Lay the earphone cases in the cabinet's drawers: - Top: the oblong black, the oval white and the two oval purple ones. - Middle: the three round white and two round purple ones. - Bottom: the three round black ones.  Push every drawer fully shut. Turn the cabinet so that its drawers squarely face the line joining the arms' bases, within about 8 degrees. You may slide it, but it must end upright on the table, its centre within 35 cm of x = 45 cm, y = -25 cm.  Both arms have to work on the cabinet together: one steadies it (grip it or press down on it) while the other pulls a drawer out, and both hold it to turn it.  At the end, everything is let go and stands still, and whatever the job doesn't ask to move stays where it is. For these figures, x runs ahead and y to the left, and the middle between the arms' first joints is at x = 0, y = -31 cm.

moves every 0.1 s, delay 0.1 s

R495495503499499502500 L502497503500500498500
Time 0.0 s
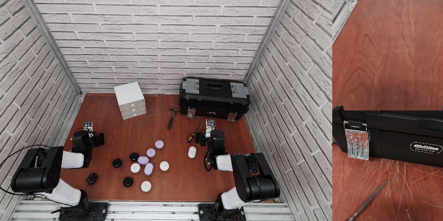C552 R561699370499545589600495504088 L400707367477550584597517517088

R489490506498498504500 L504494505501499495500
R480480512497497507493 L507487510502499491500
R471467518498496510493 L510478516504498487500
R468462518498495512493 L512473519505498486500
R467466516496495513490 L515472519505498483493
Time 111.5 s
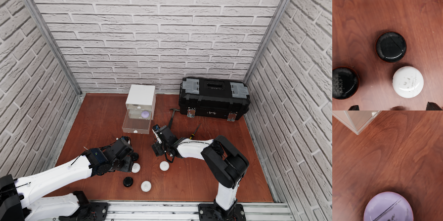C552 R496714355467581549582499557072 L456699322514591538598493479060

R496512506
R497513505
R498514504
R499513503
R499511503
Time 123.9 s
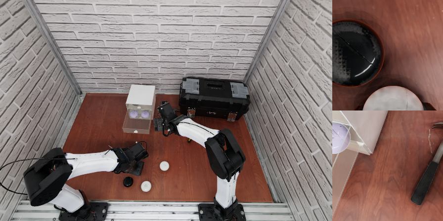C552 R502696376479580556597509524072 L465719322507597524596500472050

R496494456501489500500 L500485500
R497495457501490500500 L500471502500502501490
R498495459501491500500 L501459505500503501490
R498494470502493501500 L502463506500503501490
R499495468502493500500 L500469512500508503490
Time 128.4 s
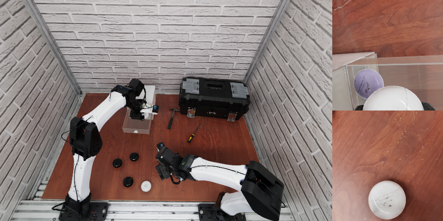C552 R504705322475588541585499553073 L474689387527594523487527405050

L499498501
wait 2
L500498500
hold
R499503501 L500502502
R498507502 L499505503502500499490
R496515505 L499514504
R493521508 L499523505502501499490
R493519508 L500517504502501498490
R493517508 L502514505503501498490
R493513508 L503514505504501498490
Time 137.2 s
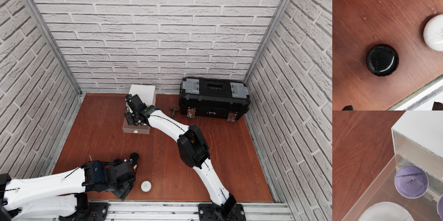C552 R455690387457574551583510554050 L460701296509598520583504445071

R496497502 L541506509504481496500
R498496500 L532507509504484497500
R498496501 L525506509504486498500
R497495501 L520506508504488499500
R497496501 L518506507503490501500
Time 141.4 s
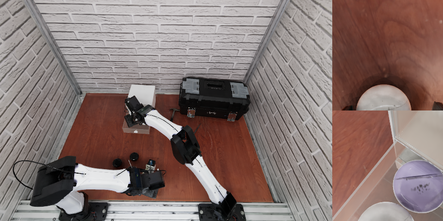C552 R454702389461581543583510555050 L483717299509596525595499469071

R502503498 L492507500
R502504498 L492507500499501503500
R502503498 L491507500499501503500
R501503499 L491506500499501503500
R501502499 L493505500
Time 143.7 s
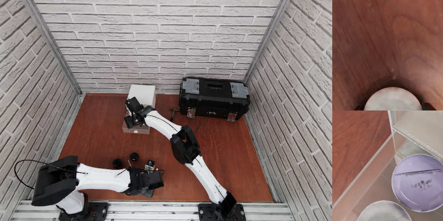C552 R455705389462582542583511555061 L481719299507597524595501468050

R501455500506501504500 L500486500500500500486
R500455500507501505500 L501486500500500499493
R506444500509503507500 L501469503500500498493
R511435500512505508500 L503452506501500497493
R518441500512507507500 L500444515500499496490
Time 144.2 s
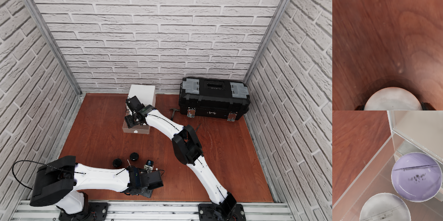C552 R457699387462581543583510555061 L479714299505597523595502468050

R522449501511509506500 L494447522500498497490
R521460502509509505500 L486459522
R522470500508509504500 L481467523498499502490
R524474498507509503500 L482467524498500501490
R526474497506510503500 L483465527499500499490
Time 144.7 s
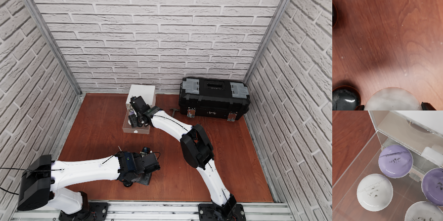C552 R466694383465579550587508549061 L475699309505597522597501474050

R526470498507510504500 L485462528499500497490
R526468498507510504500 L485462528499501497490
R525470496507509503500 L486463527499501497490
R526471495507509503500 L486465528499501498490
R528474494507509503500 L486466529499501498490
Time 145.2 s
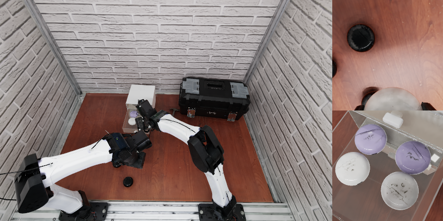C552 R476692378471579554591506541061 L469688322506598520598499479050

R527475495506509503500 L488470526
R530476495507510503500 L491481529499501499490
R532477493507511502500 L494490532498501499490
R535485489506511502500 L498497538
R534489489506511502500 L502500542499500498490
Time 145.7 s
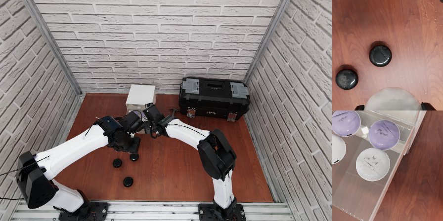C552 R487693373477579556594504534061 L464682333506598519598497482050

R532497490507510502500 L505502542
R530502491507510502500 L506502544500500497490
R527503493507509502500 L507501546501500496490
R525501494508509503500 L507500547502499496490
R519494499508508504500 L507501547502499496490
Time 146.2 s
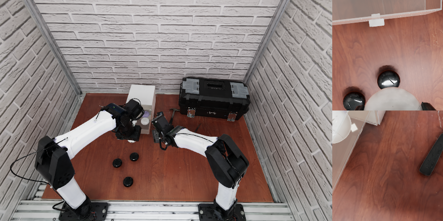C552 R501702365485580558597500524061 L463686351505599515599497486050

R513489502508506504500 L507502547502499496490
R506483507508505504500 L506502546502499496490
R502481508508504504500 L505502540502499496490
R501481507507503503500 L505500532502500497490
R501482506506503503500 L505499526
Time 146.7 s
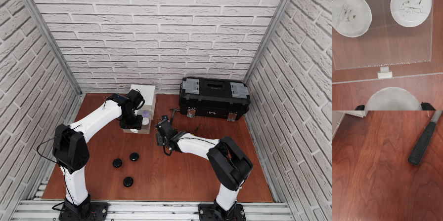C552 R504703364486578561598501521061 L464689367506599515599495489050

R502483505505503503500 L504498522501500498490
R502483504505502503500 L503498520
R502485504504502502500 L502499517
R501491503503501501500 L502499514
R501498502 L502498511
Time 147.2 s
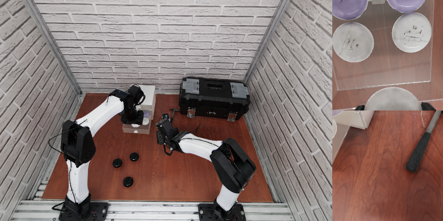C552 R504699365485575564598502519061 L464690373507599515599495490050

L502498511
L502498513500500498490
L502499514
L502499511
L502499507
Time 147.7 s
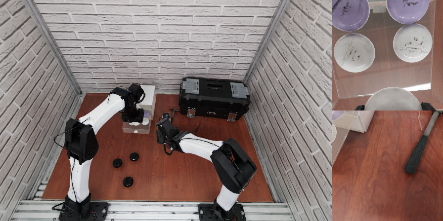C552 R504699365486575565598502519061 L464691377507599515599495490050

L502497504
L503496505
L503496505
L503497505
L502498504
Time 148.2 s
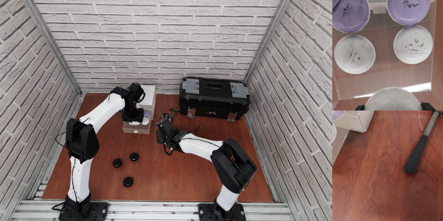C552 R504699365486575565598502519061 L465690377507599515599494490050

L501499503
L500500502
hold
hold
hold
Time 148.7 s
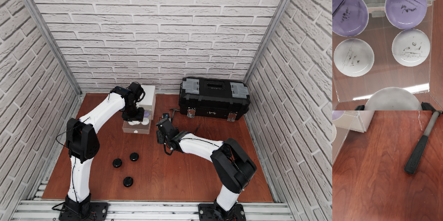C552 R504699365486575565598502519061 L465690377508599515599493490050

hold
L500503500
L500507500
L500517499
L500526499
L500531499
L501530503
L502523505503500499490
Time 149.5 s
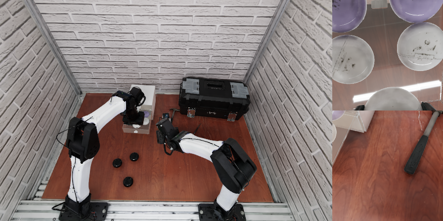C552 R504699365486575565598502519061 L464698376507599512599494490050

L502517505503500499490
L502509505503500499490
L501507503
L500505501
L499505500
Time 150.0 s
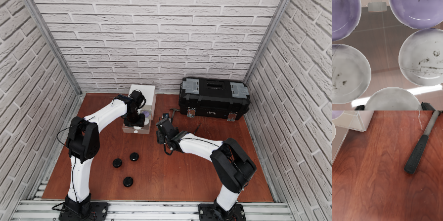C552 R504699365486575565598502519061 L465703377508599515599493489050

L499505499500500500514
L499504499500500500511
L499502500500500500508
hold
R497495505500499501500 L500496499
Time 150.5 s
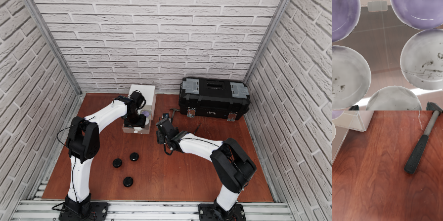C552 R504699365486575565598502519061 L465704377508599515599493489060

R495489510501497501500 L500491499
R489475524504493502493 L500477499
R482461535507489503493 L500463499
R477451543508485503491 L500453496503500500500
R475450544508482502494 L499451491504500500500
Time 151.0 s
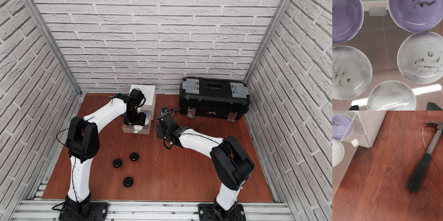C552 R501690375479570568597505525052 L465697379509598517599493489060

R477457537507482501492 L497464481506499501495
R480465530505483500495 L497467479510498500495
R481471524504484499500 L499473479514498500500
R480475526504485499500 L502480480519497500494
R480476529504485500500 L504485483523496499494
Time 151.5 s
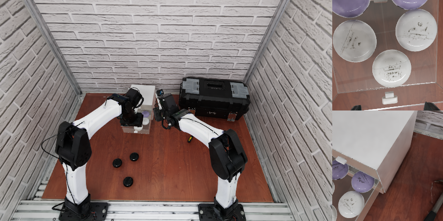C552 R493675391465563569591504542044 L463692369507597522599495488053

R484482523503488500500 L504487489522496499500
R483490525503488500500 L504486495526495497500
R481497526503487500500 L504488498529495496500
R478500533504487501500 L501497497531494497495
R478503534505486501500 L503499503533494496495
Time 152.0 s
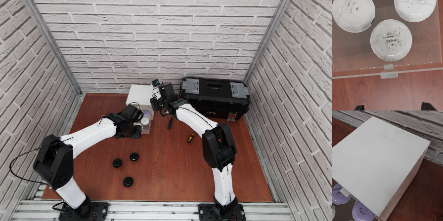C552 R488672403456558568585503552044 L462696359505591540599500488050

R480502533505487502500 L504499512533494495500
R480499529505488502500 L504496516531494495500
R483496522504489502500 L505489519527494494500
R485496516503490501500 L507481519523495493500
R487496512502492501500 L507477518519496493500
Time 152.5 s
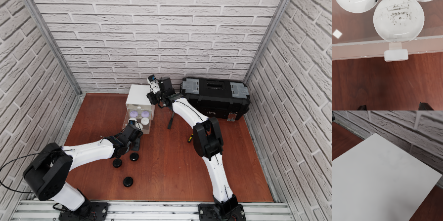C552 R481674417446553565577501563044 L460706356503578563599504490046

R489498511502493501500 L506478514515497494500
R491500509501494500500 L506480510512497495500
R493501507500495500500 L505483507510498496500
R495501505500495500500 L504484506509498497500
R495501504500496500500 L503485505508498497500
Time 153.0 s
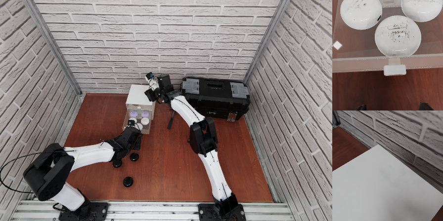C552 R478674422442551564574500567044 L461705358504572569600502492046

R495500504500496500500 L503484505507498497500
R494500505501496500500 L504484505506498497500
R495501503500496500500 L503485504506499498500
R497501501499497500500 L503485504506499498500
R498500499 L503486504505499498500
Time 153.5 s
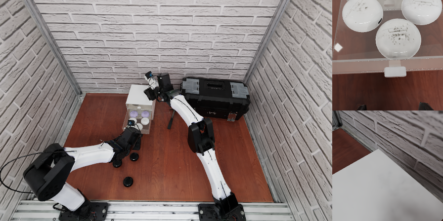C552 R477675425440549563572500569044 L461704359504570571600501493046

R499499498 L502491503503499498500
R499499498 L501496501
R498499498
R499498499
hold
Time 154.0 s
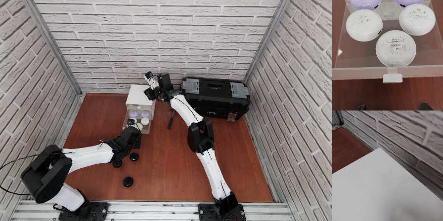C552 R477674424439550562571500570044 L462701360505568573600500493046

hold
R500502500
R500503500
hold
hold
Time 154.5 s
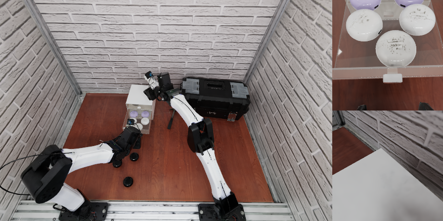C552 R476674424439550561571500571044 L462701360505568573600500493046

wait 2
R500503500 L501500505
R500507500 L501500509501500500500
R500515501 L502500520503500500500
R500520501 L503502528505500500500
R500518502 L503505538506501501500
R500513503503500501500 L503506542507501501500
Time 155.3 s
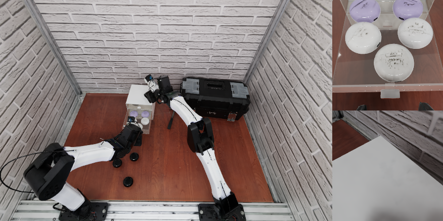C552 R477683424439552560571501571044 L463700366505565576600499495046

R500507502503501501500 L504504545507502500500
R501509500 L505501546508502500500
R502509498 L506500547509503500500
R503510496498501498500 L506500547509503500500
R504510496497501498500 L506501546509503500500
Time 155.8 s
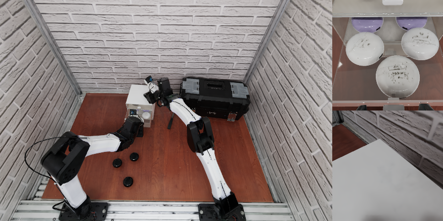C552 R476682426437547562570499571044 L464701382504558581600499495046

R504510495497501498500 L505501544509503500500
R504510495496501498500 L504501532507503500500
R504510495496502497500 L504502528506503500500
R504510494495501497500 L504503526505502500500
R504510494495501497500 L503505526504502500500
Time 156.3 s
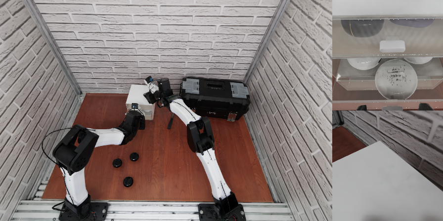C552 R476682426437546563570499571044 L465700393505552585600499494046

R505510495495501497500 L501506519503502500500
R504509496496501498500 L500507516
R503509497497501498500 L501508515
R501509498497501498500 L501509516502502501500
R501508499 L501510515
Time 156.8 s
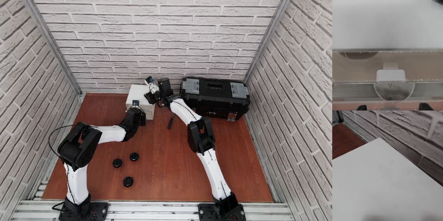C552 R476682425438548562570499571044 L466700398506549587600498494046

R501507500 L500510513
R501507500 L500510513
R501507500 L500510513
R501507501 L500510511
R501507501 L499511508
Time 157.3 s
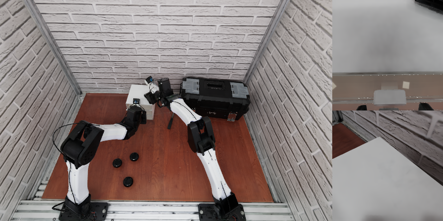C552 R477682425438548562571500571044 L466700402506548588600498494046

R500507501 L498511506
R500507501 L499511506
R500506501 L499511506
R500506501 L498512506
R499506501 L498510505
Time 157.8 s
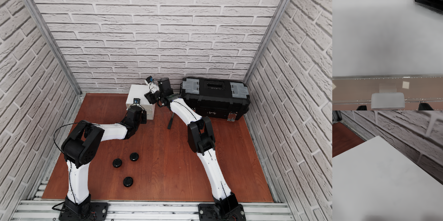C552 R477682425439549562571500570044 L467701402507548587600499493046

R499506500 L497506504
R499506500 L499499504
R498506500 L500496503
R498506500 L500495503
R498506499 L500495503
R499506499 L501496502
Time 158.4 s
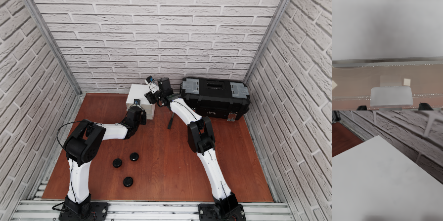C552 R477682425439549563572499570044 L466704403507550586600500492046

R499506499 L501496502
R499506499 L501496501
R499506499 L501496501
R500505499 L500496501
R500506499 L500496501
R500505499 L501496501
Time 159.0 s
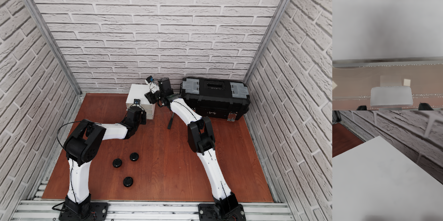C552 R477682425439548563571500570044 L466704403507550587600500492046

R500505499 L500497498
R500505499 L500497495
R500505499 L499498488
R500505499 L499498480
R500505499 L498501473501499500500
R500505499 L496503467
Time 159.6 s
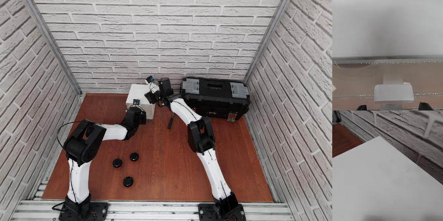C552 R477682425439548563571499570044 L465703402507546588600499493046

R500505499 L499511471500500501500
R501505499 L500518476501500501500
R500505499 L499518482
R500505499 L499523486500500501500
R500505499 L499530488
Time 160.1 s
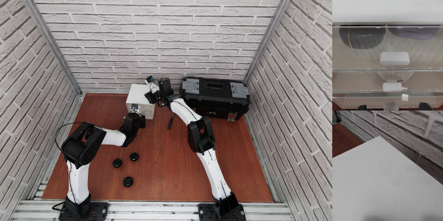C552 R477682425439548563571499570044 L465702398507538592600496494046

R501505499 L499537487496501503500
R500505499 L499538486495501504500
R500505499 L498534486495501505500
R500505499 L498529486495501505500
R500505498 L498529486495501505500
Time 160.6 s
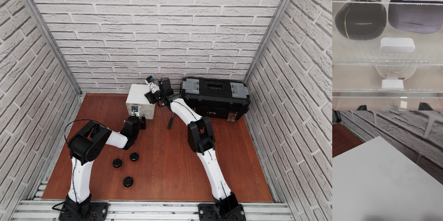C552 R477682425439548563571499570044 L465706399507534594600495494046

R500505499 L498531486495501505500
R500505499 L498534485494501505500
R500505499 L498532484492501506500
R500505499 L498528484492501506500
R500505499 L499525484492501505500
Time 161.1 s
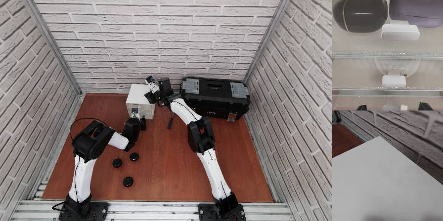C552 R477682425439548563571499570044 L465708399507532595600495494046

R501505499 L499525484492502505500
R500505498 L499526484491502506500
R500505499 L499527484491502506500
R500505499 L500525486491502505500
R501505499 L500519490493501504500
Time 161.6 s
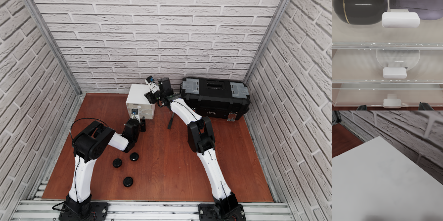C552 R477682425439548563571499570044 L465711397507534594600497494046

R500505499 L499513494495501503500
R500505498 L499508497497500502500
R500505499 L499504498
R501505499
R500505498
